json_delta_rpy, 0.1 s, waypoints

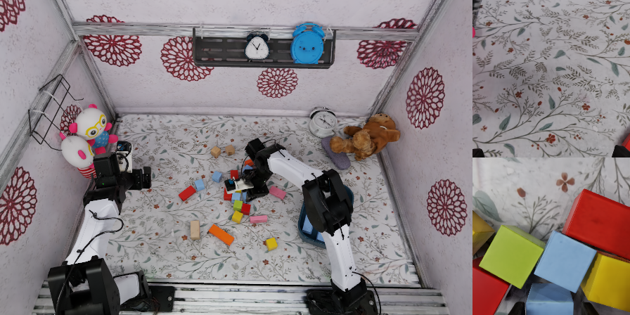R 349 -18 34, -11 35 -93, 95 31 0, 40. L 356 355 172, 76 -1 -65, -1 -100 0, 89. Camera -146 18 981, 57 1 -82, 2 -100 1

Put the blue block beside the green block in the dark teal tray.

{"right": {"position": {"x": -2.7, "y": -1.8, "z": -6.2}, "rotation": {"roll": -0.4, "pitch": 0.6, "yaw": -1.2}, "grip": 0.44}, "left": {"position": {"x": -0.3, "y": -0.2, "z": -0.4}, "rotation": {"roll": -0.1, "pitch": -0.2, "yaw": -0.3}}}
